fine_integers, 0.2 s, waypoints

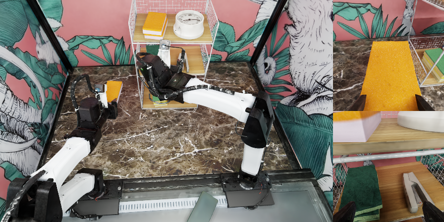R 388 4 341, 96 -19 -21, -20 -98 -2, 87. L 329 251 185, 93 -13 -35, -14 -99 0, 54. Camera -190 38 838, 57 -4 -82, -6 -100 0
38834,409,34081,23517,-2573,19011,8705,32875,25098,18514,25154,-1691,17391,5363

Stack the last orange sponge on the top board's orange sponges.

37757,-1435,35408,23983,-2225,19324,8804,31704,23911,21839,25274,-1555,17300,1311
